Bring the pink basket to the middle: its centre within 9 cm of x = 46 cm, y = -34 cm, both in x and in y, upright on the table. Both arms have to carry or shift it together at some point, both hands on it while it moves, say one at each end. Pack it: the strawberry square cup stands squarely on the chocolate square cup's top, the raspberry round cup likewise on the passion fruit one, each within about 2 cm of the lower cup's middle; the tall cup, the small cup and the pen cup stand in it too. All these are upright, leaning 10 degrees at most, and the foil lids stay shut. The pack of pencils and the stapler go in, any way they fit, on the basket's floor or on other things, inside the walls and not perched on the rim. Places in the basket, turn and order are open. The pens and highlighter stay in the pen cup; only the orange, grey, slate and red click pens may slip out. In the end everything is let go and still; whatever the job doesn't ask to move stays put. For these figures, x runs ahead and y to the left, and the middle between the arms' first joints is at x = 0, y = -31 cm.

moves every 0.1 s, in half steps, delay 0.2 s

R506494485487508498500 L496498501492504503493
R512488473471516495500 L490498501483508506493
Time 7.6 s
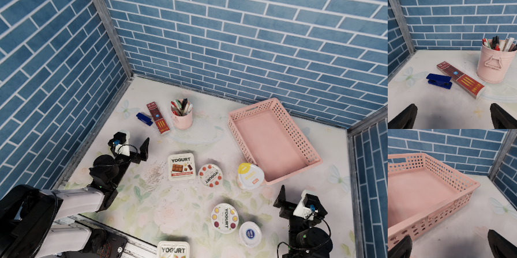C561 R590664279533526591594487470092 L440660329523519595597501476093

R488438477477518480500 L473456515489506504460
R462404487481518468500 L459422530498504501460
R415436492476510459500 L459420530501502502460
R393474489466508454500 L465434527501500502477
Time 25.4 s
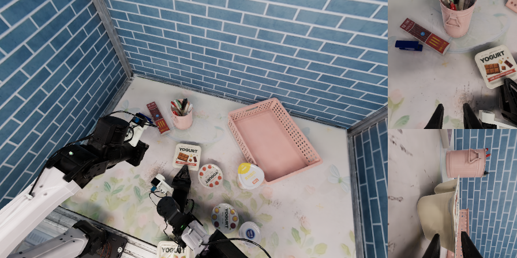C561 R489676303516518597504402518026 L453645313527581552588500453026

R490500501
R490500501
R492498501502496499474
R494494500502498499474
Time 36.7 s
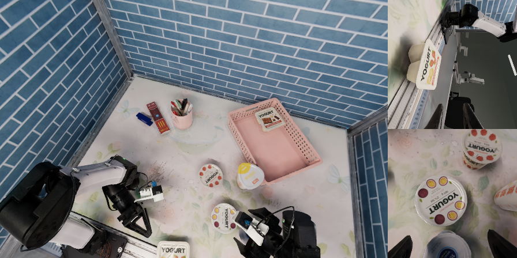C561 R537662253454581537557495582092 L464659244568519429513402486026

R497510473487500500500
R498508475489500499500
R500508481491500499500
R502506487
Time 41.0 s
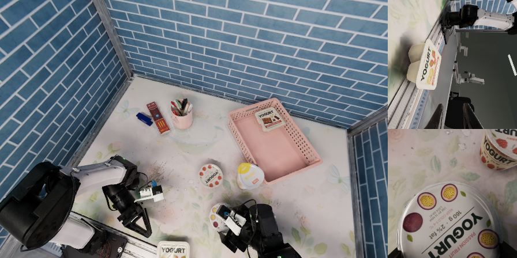C561 R526678256454582533558500581085 L464659244568519429513402486026

R503484489493494498490
R508470474485488499490
R523436494485490499490
R538414513487492500490
R551396532488494502490
R552394535486494503490
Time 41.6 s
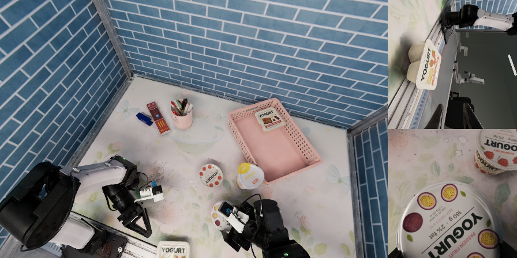C561 R530667260454583532558500582085 L464659244568519429513402486026

R555404539482498502490
R554410541482504504490
R566418560485518505490
R576426578487530504490
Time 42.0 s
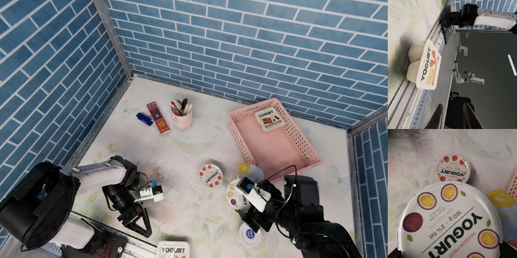C561 R539647273456582536561497579085 L464659244568519429513402486026

R588452593489546506490
R596476599489560506490
R602506597487570506490
R606518604489576506490
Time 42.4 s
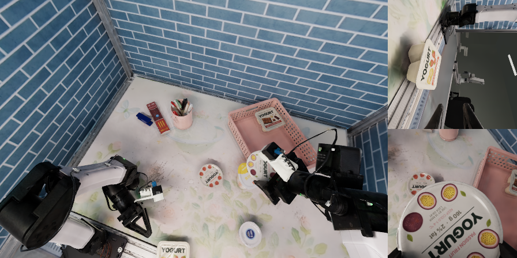C561 R553631290462581546574496568085 L464659244568519429513402486026

R606532608495580504490
R605538613501584504490
R603556607503584503490
R602568605505586503490
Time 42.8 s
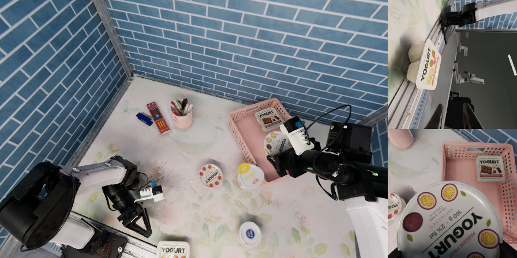C561 R567632305479582553593500538085 L464659244568519429513402486026

R600588598503586501490
R596600592503584501490
R587600585502578499490
R580594581503572497490
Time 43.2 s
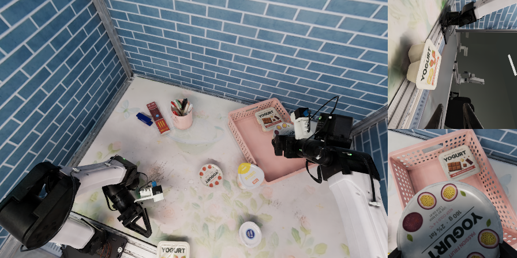C561 R580645319499583556600502499085 L464659244568519429513402486026

R564570572507556496490
R554550562509544495490
R535524541508528493490
R523508526506518494490
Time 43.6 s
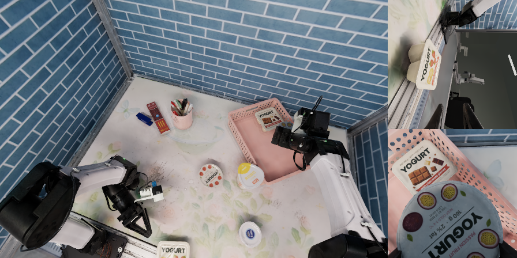C561 R590660329514585551595503469085 L464659244568519429513402486026

R516504516504512494490
R512506511503508495490
R511510509502506493490
R511514507500504494490
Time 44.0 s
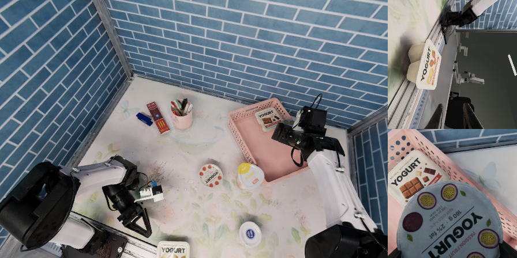C561 R592661332518583552592504461085 L464659244568519429513402486026

R509514508500504494490
R506514504
R503508503
hold
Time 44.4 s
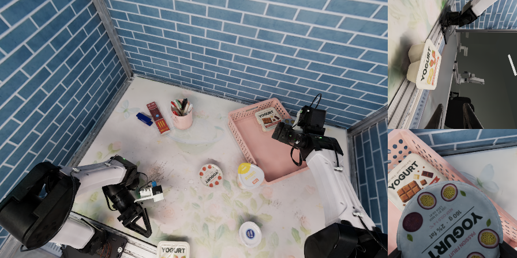C561 R593662333522583552591502460085 L464659244568519429513402486026

hold
hold
hold
hold
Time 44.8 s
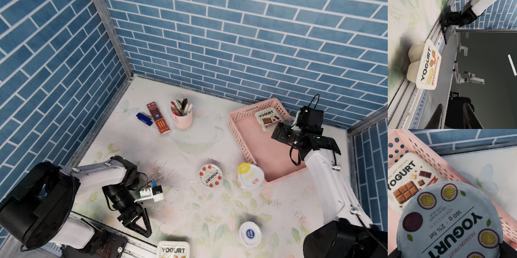C561 R594663333523582552591501459085 L464659244568519429513402486026

R500514500504500501490
R503530501508500499490
R501558497504500501490
R499570492
R499560496501498502490
R499558496498498501490
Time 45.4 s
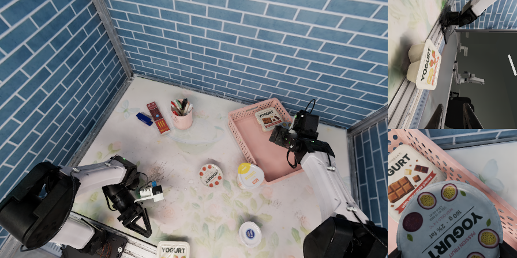C561 R593670333523582552591501459085 L464659244568519429513402486026

R499544496
R498532494
R497522492
R497518492
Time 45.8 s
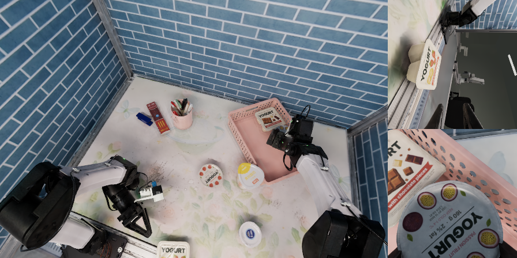C561 R593675333523582553591501459085 L464659244568519429513402486026

R497518491
R498520488
R499516490496498501514
R498510494498498501508
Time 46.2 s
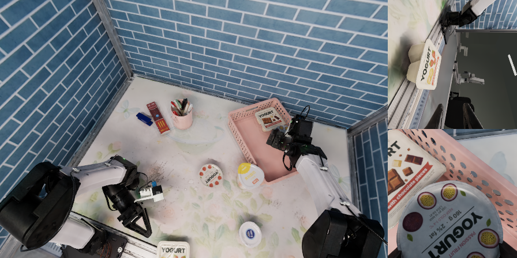C561 R593676333523582553591501459085 L464659244568519429513402486026

R497504499501498502508
R495504497
R496506493
R496506493
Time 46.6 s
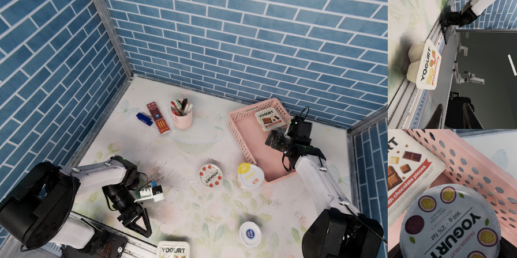C561 R593677333523581554591501459092 L464659244568519429513402486026

R497504491
R496504489494500502500
R494488483
R492472477
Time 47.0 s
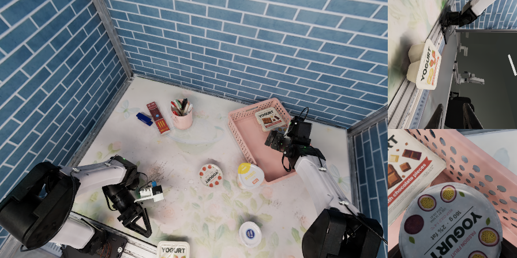C561 R593678333522582553591502460092 L464659244568519429513402486026

R492456471496502499500
R492438469
R488418464498504501500
R482412453498506501500
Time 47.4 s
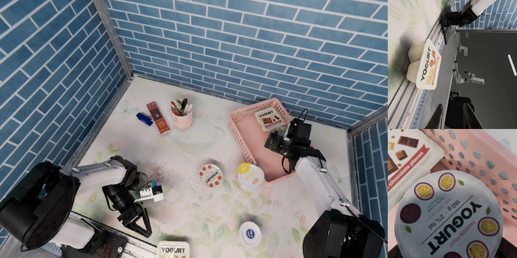C561 R592678330521584551592501460092 L464659244568519429513402486026

R456410432492506503500
R435412412491508503500
R418414399489508504500
R411418390491510505500
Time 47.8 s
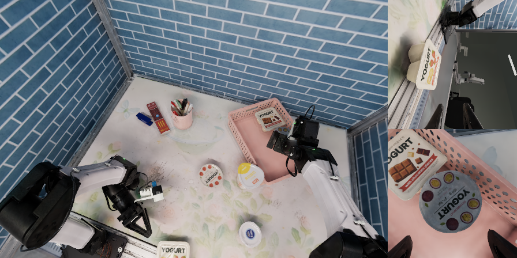C561 R586664323520584550592502460092 L464659244568519429513402486026

R411440384489512506500
R411462378487514504500
R409486372484514503500
R408498370482514504500
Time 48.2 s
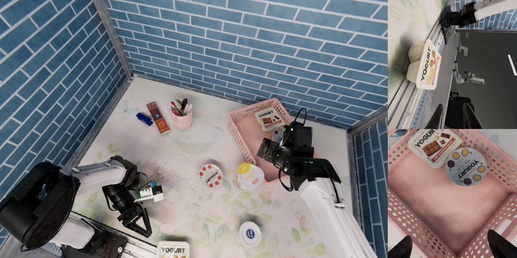C561 R571653309517586549592504461092 L464659244568519429513402486026

R412500375484512503500
R417496384488510502500
R434496404491508499500
R449494422493506498500
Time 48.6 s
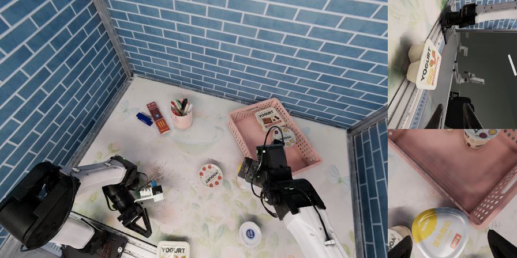C561 R553653291514589542592504462092 L464659244568519429513402486026

R480494452495508497500
R503494472496510495500
R518494484498510494500
R516494486498508494500
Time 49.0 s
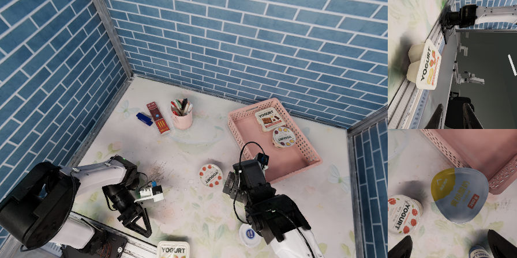C561 R541652281511591540593504464092 L464659244568519429513402486026

R515494487498508494500
R515494489498508494500
R513492489501506496500
R511492494
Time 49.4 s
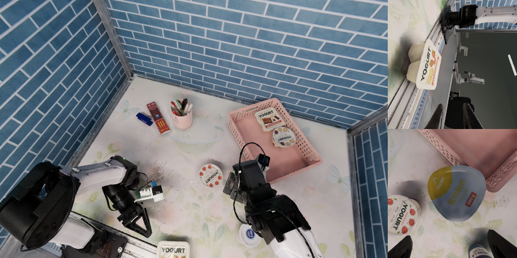C561 R542653280513591539592503462092 L464659244568519429513402486026

R505494496
hold
R500504500
R498504501
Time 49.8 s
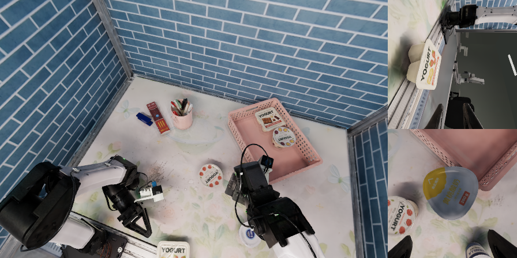C561 R544651279515591540592502460092 L464659244568519429513402486026

R498504501
R498504501
hold
hold
hold
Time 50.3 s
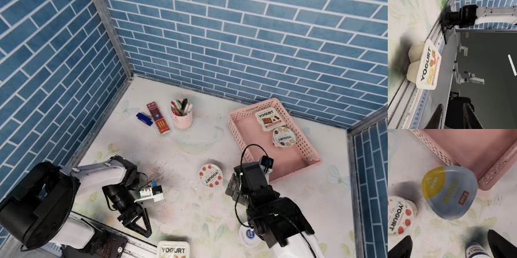C561 R544651279515591539592502460092 L464659244568519429513402486026

R503522522503498501500
R505542540507496502500
R509562547504496501500
R510570549
R509562547501496502500
R508552544501496502500
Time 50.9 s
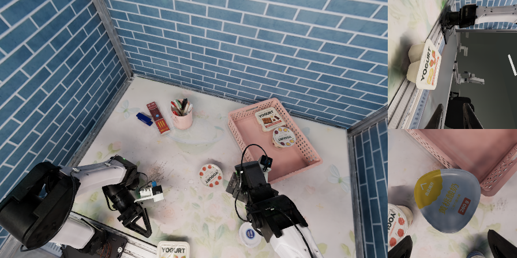C561 R546658282516591539591501459092 L464659244568519429513402486026

R508534544
R509522541
R504512532
R498502526503496503500
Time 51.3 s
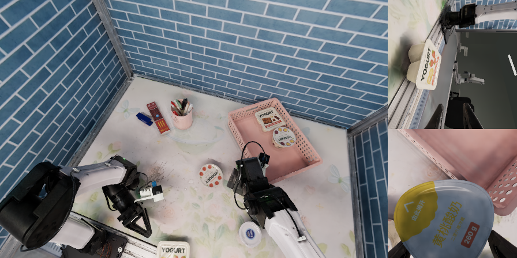C561 R549666287518591538591500458092 L464659244568519429513402486026

R496498520
R497496518
R496494518
R497494518
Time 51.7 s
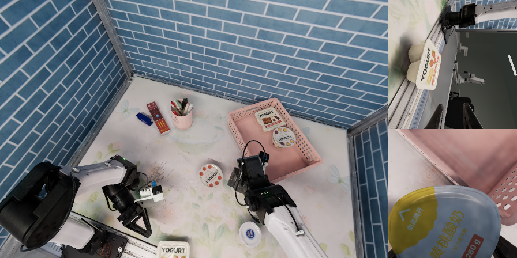C561 R549668288517591537591500459092 L464659244568519429513402486026

R497494516
R497496509
R497498505501498502460
R497498503499498503460
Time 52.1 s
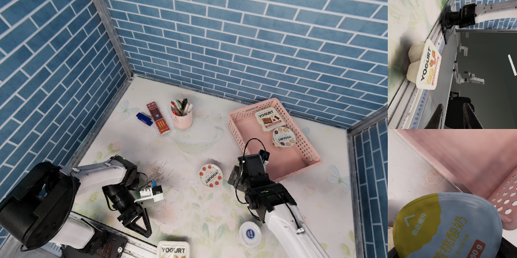C561 R549667290516591539591501459092 L464659244568519429513402486026

R498498501499500503460
R498498501500500500460
R497498499500500500460
R497498499500500500460
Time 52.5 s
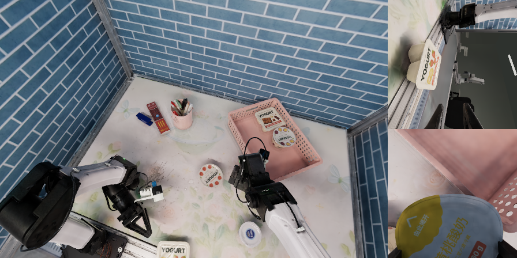C561 R549667290516591539592501460086 L464659244568519429513402486026

R497486491496502501490
R494474481494504500490
R485458473491500497490
R477446470490498495490
